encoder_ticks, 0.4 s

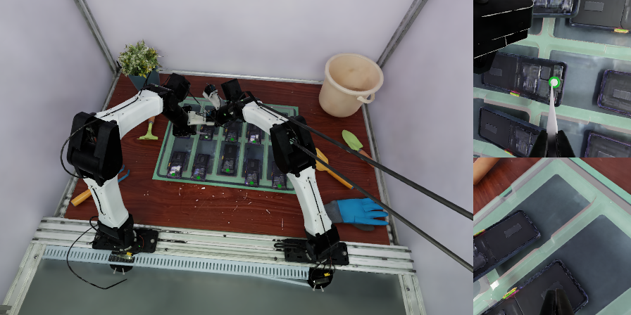R joints 32 139 111 -22 -21 -5, 482 76 47, 29 61 -74, 74 -63 -23, 0. L joints -19 109 85 -50 13 64, 383 132 92, 16 -30 -94, -99 -11 -13, 8. Camera -147 -45 872, 48 1 -88, 6 -100 2
2416,3629,3312,1799,1804,1990,0,1827,3287,3010,1478,2199,2772,8

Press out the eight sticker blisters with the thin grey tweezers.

2417,3650,3318,1789,1801,1986,0,1825,3304,3010,1477,2192,2772,0
